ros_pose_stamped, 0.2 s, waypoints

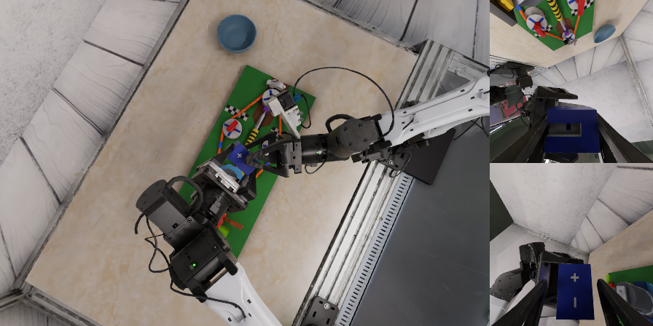R 350 -13 284, 83 55 7, 27 -29 -92, 71. L 362 4 278, -6 -90 -43, 92 -22 34, 56. Camera 318 72 845, 6 -12 -99, -89 -46 0
right_pose: {position: {x: 0.3505, y: -0.0125, z: 0.2839}, orientation: {x: -0.652, y: 0.197, z: -0.467, w: 0.564}}
right_gripper: {position: 0.0707}
left_pose: {position: {x: 0.3620, y: 0.0040, z: 0.2778}, orientation: {x: 0.716, y: 0.451, z: -0.313, w: 0.433}}
left_gripper: {position: 0.0555}

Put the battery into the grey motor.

right_pose: {position: {x: 0.3494, y: -0.0122, z: 0.2830}, orientation: {x: -0.655, y: 0.195, z: -0.460, w: 0.567}}
right_gripper: {position: 0.0094}
left_pose: {position: {x: 0.3621, y: 0.0040, z: 0.2782}, orientation: {x: 0.715, y: 0.452, z: -0.317, w: 0.429}}
left_gripper: {position: 0.0143}
